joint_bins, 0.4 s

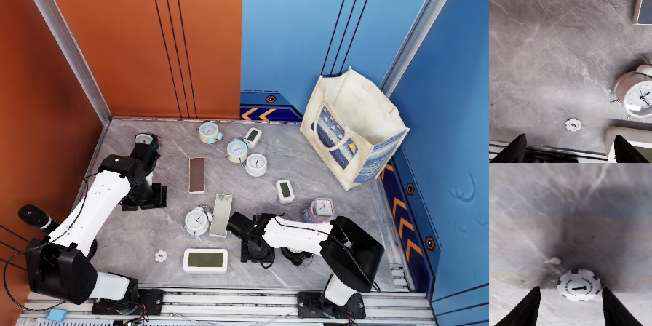R joints 58 95 51 -46 0 57, 140 -79 19, 1 2 -100, 1 -100 -2, 57. L joints -13 81 72 -76 -2 -20, 248 256 162, 10 2 -100, 14 -99 -1, 78. Camera -139 -19 964, 57 -2 -82, 1 -100 3

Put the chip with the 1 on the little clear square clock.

128 128 127 129 127 128 152 128 128 128 128 128 128 211
